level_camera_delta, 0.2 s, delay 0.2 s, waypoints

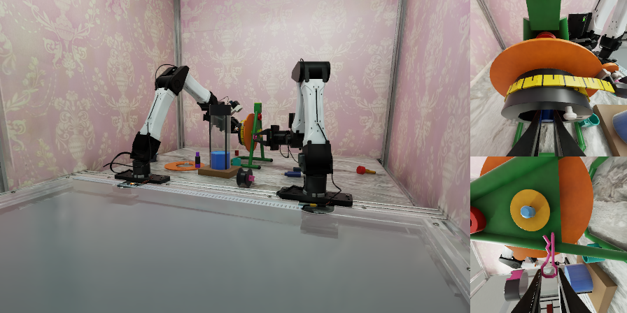R 90 135 1139, -86 5 50, -1 99 -11, 23. L 33 120 1256, 85 36 -38, -42 2 -91, 16. Camera 273, 0 19 98, 100 0 0

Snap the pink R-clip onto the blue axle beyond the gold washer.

R509494511506504500477 L500500500499499500484
